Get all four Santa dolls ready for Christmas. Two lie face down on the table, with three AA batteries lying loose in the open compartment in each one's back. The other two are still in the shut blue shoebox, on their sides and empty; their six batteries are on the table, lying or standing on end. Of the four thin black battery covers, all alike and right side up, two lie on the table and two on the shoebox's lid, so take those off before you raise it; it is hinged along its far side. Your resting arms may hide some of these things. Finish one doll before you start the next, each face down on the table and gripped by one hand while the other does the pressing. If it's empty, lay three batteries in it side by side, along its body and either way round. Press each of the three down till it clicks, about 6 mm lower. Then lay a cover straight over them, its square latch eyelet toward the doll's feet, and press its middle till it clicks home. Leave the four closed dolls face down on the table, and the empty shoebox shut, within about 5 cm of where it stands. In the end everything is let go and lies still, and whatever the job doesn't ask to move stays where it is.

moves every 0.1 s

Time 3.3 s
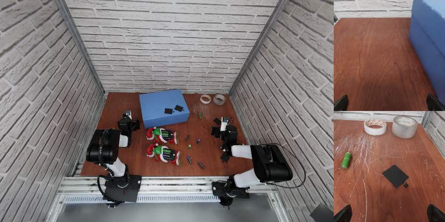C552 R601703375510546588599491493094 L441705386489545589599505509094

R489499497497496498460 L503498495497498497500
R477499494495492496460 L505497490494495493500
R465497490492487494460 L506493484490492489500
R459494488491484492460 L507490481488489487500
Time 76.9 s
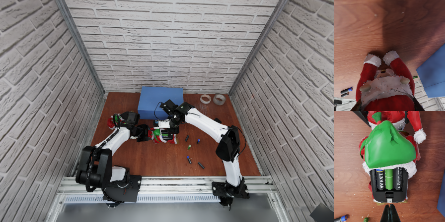C552 R509689354476597506496493600003 L481701353556579526491474596048

R499504501
R500502501
hold
R500498501
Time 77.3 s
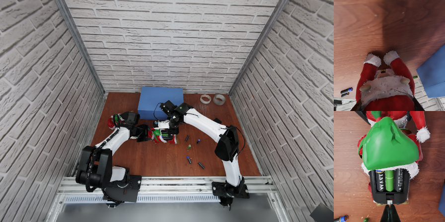C552 R509690354477597505496494600003 L481701353556579526491474596048

R499497500
R500497501
R499493513500503505540
R499490525501505509540
R497487537501507514540
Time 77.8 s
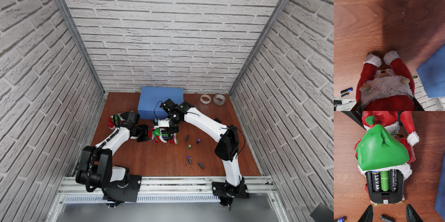C552 R508688357474596507498492600047 L481701353556579526491474596048

R497488544500509517522
R494490539500507516513
R490489537500506518500
R488487537500506519500
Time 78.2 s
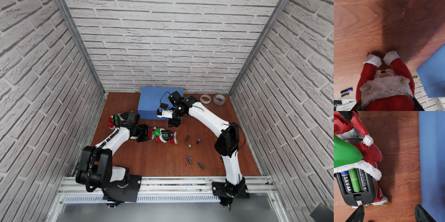C552 R509685370462592511509491599064 L481701353556579526491474596048

R488487535500506518500
R489485539501506519500
R490484542501507520500
R489485538501506519500
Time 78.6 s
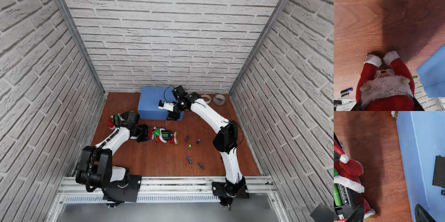C552 R507681381449585516518492598064 L481701353556579526491474596048

R489485540502506520500
R489484541502506520500
R489484538502505519500
R490485540502506519500
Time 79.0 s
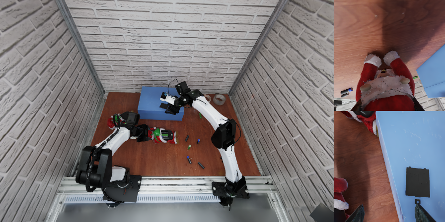C552 R506678393438576521527495596064 L481701353556579526491474596048

R491487537502505518500
R491488535502505518500
R493490525502503514500
R494495521502502511500
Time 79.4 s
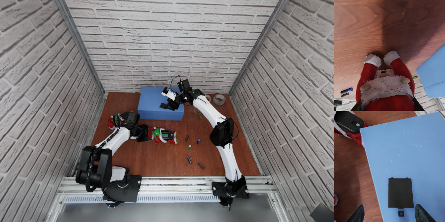C552 R504677401431568526533498594064 L481701353556579526491474596048

R493498518502501510500
R494501518502501509500
R496503518502501509500
R497502516502501508500
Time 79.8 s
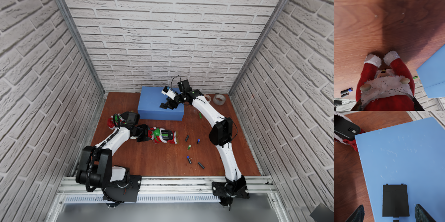C552 R503678405428564528535499594064 L481701353555579526491474596048

R498504512502500506500
R498509508501499504500
R499514505500499503500
R499516504500499503500
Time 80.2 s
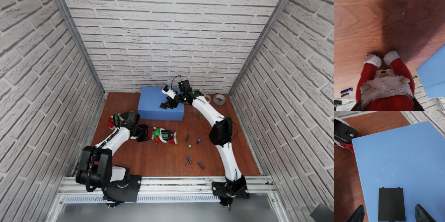C552 R502679407427562529536499593064 L481701353555579526491474596048

R500513504
R500504504501499503500
R499496505503499504500
R500496505502499504500
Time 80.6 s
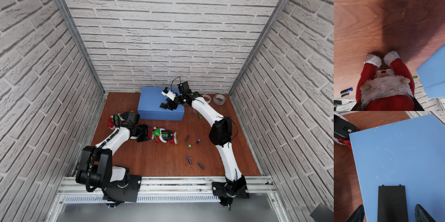C552 R502682407427563528536500593064 L481701353555579526491474596048

R500497504502499503500
R500497503502499503500
R501498503
R501498502
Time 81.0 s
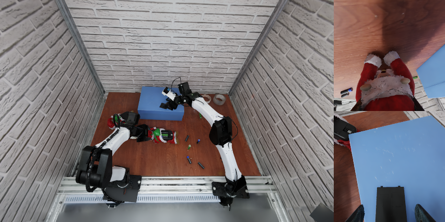C552 R502682407426561528536500593064 L481701353555579526491474596048

R500495501
R500495500
R500496499
R500497499
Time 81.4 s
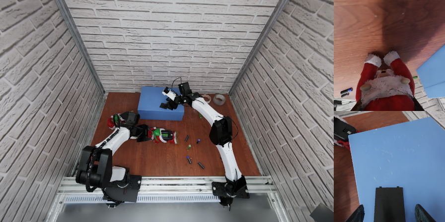C552 R502683408425560528535500594064 L481701353555579526491474596048

R500495499
R500495499
R500502499
R500509500
R500515500
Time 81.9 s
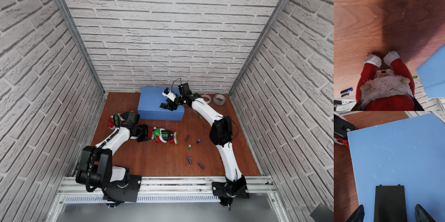C552 R503686407426561528535501594064 L481701353555579526491474596048

R500515501
R500510502
R499505503503500502500
R499500503
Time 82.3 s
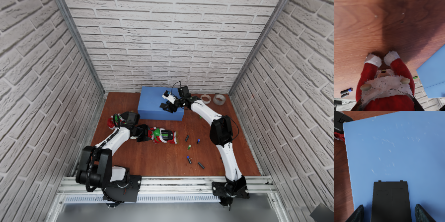C552 R503690407425560528535501594064 L481701353555579526491474596048

R500500502
R501500501501500500495
R501500501500500499495
R501500501500501499492
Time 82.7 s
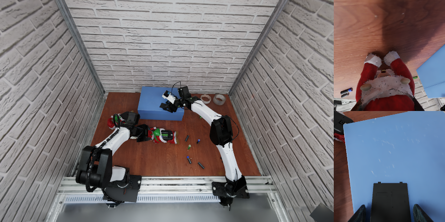C552 R502690407425560528535500594058 L481701353555579526491474596048

R501500501500501499492
R501500501500501499492
R501500501500501499492
R501500501500501499492
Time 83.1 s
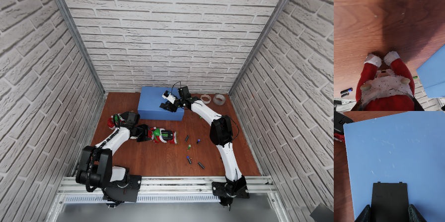C552 R502690407425560528535500594047 L481701353555579526491474596048

R501500501500501499492
R501500501500501499492
R501500501500501499495
R501500501500501499495
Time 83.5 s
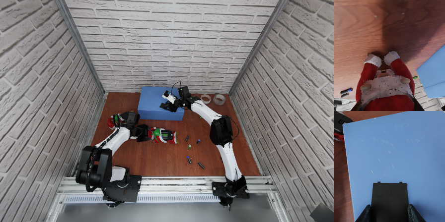C552 R502690408425560528535500594046 L481701353555579526491474596048

R501491500500500500506
R501482500
R500478500
R499478500
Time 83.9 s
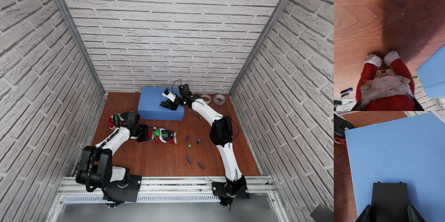C552 R503685408425560529536499593046 L481701353555579526491474596048

R500489499
R500498498
R500503498
R500503499
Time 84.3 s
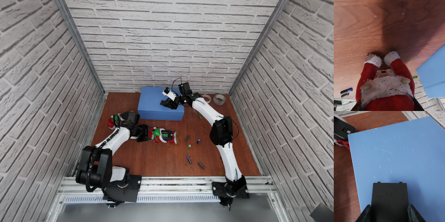C552 R503683408426560529536500593046 L481701353555579526491474596048

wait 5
R499502500
R498502500
R498502499
R499502499
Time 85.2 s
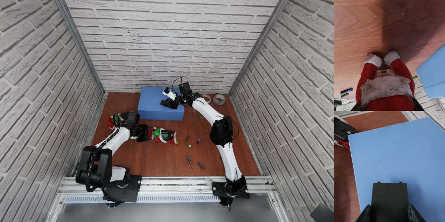C552 R503682408425560529536500593046 L481701353555579526491474596048

R499503499
R499503499
R500503499
R500503499
R500503499
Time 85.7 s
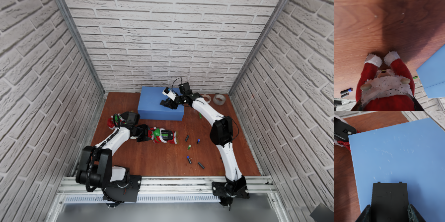C552 R503683408425560528535500594046 L481701353555579526491474596048

R500502500
hold
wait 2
R500499485501497501500
R500497470502493502500
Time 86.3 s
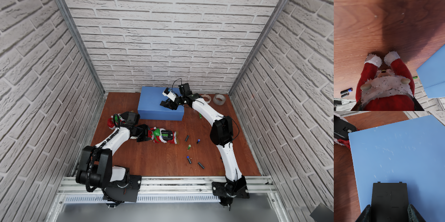C552 R503686406425561526535502594046 L481701353555579526491474596048

R500494468502493502500
R499476468507491505500
R499472463509490506500
R499477455508488506500
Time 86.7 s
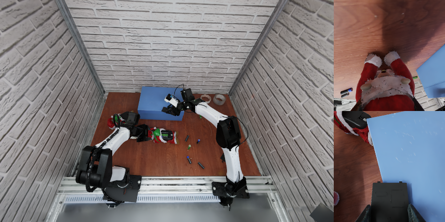C552 R507688395423561521528504596047 L481701353555579526491474596048

R496477464508490506500
R495478466509489507500
R497482463509489507500
R500487455508488507500
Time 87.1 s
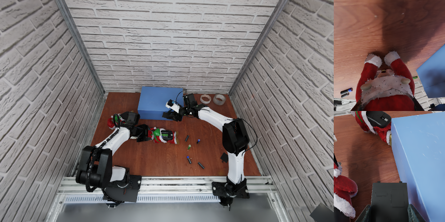C552 R508688383419557515520502598047 L481701353555579526491474596048

R498484464508490506500
R496483464508489507500
R496484462508489507500
R499490454507488506500
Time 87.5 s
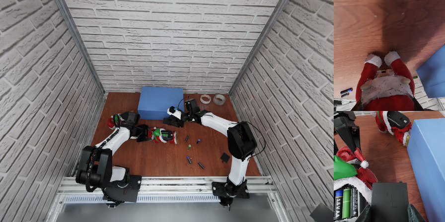C552 R509688371416554509511500599047 L481701353555579526491474596048

R498489463507490506500
R495490466507490506500
R494493469507491506500
R495497467506491505500
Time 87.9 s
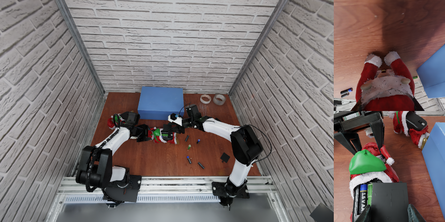C552 R509690360414551503502498600047 L481701353555579526491474596048

R495494474506492505500
R493495483506494505500
R492496489505496504500
R492500490504496503500
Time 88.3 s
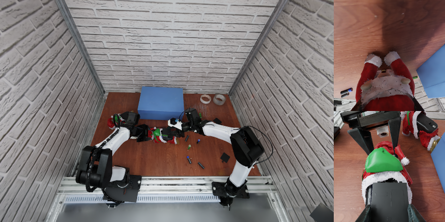C552 R508692355413549500498495600047 L481701353555579526491474596048

R493501490503497503500
R495500493503498502500
R496503494
R495504496
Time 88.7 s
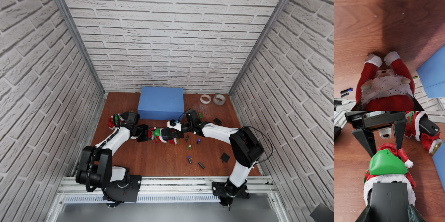C552 R506692354412547500496493600047 L481701353555579526491474596048

R495507496
R495511496
R496512496
R497511496
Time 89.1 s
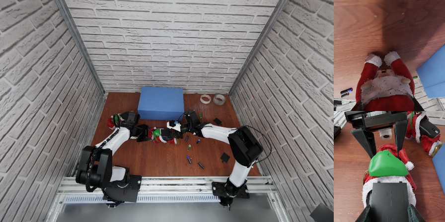C552 R505693354411546500496491600047 L481701353555579526491474596048

R498508496
R498506496
R499506496
R499506497
